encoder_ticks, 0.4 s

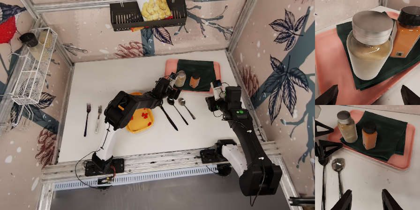R joints -3 45 33 -29 -11 -10, 269 -286 153, 75 16 -64, 21 -98 0, 41. L joints -44 130 80 23 1 0, 433 -122 54, 63 -63 -46, -70 -71 1, 87. Camera -170 25 945, 47 -3 -88, -10 -99 -2
2019,2556,2421,1718,1924,1930,41,1548,3529,2956,2314,2060,2043,87

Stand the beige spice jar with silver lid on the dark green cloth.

2019,2556,2421,1718,1924,1930,42,1547,3207,2846,2116,2057,2044,87
